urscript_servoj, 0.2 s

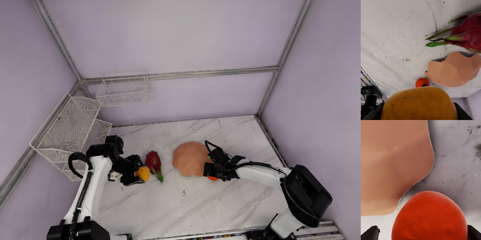R joints 32 93 53 -27 4 44, 301 -116 52, 36 15 -92, -16 -96 -22, 89. L joints 2 82 78 -80 28 -93, 257 233 202, 9 -47 -88, 100 7 7, 66. Camera -79 64 869, 70 -3 -72, -8 -100 -3
servoj([0.5664, 1.6251, 0.9258, -0.4669, 0.0642, 0.7749]) # right
rq_move(10) # right
servoj([0.0294, 1.4291, 1.3552, -1.3926, 0.4904, -1.6306]) # left
rq_move(74) # left

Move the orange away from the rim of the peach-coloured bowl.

servoj([0.5591, 1.6655, 0.9115, -0.4335, 0.0790, 0.7681]) # right
rq_move(7) # right
rq_move(129) # left
